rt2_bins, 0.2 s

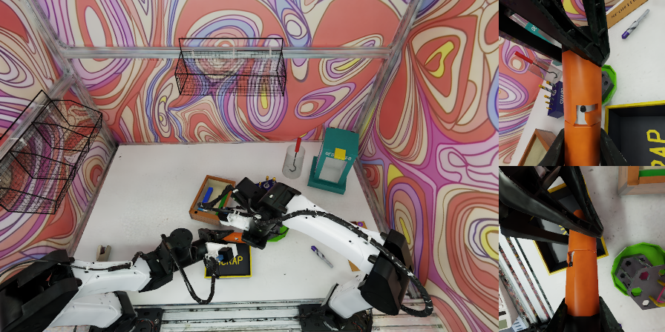R 185 -64 169, 7 23 -97, 94 -35 -1, 28. L 206 0 129, 49 -81 -31, -70 -16 -69, 28. Camera -124 -49 874, 64 -2 -77, -3 -100 0

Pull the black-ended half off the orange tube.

0 128 127 128 123 115 135 254 127 128 128 128 128 126 255
